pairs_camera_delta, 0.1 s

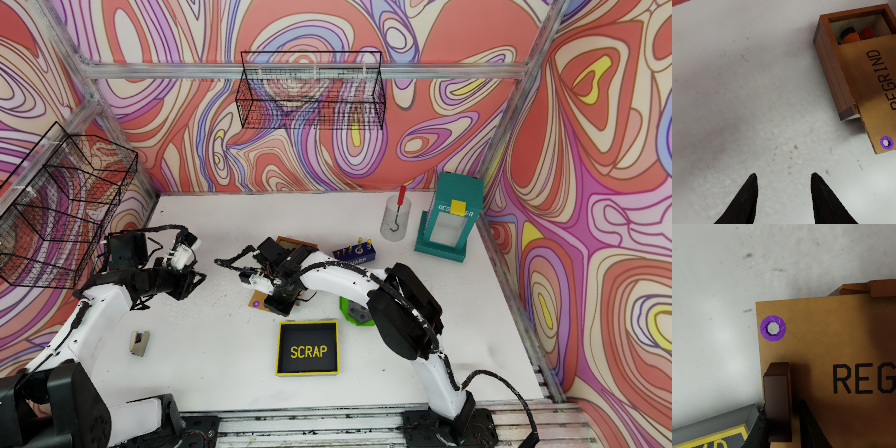R -152 210 872, -35 55 76, 33 -69 65, 21. L -351 127 842, 32 3 95, 87 38 -31, 35. Camera 874, 0 -64 -77

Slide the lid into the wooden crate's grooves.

R: position x=-6 y=-28 z=+20 rotation rx=+4.5 ry=-3.8 rz=-1.2 grip=-1 | L: position x=+0 y=+0 z=+0 rotation rx=+0.1 ry=+0.0 rz=+0.0 grip=-1
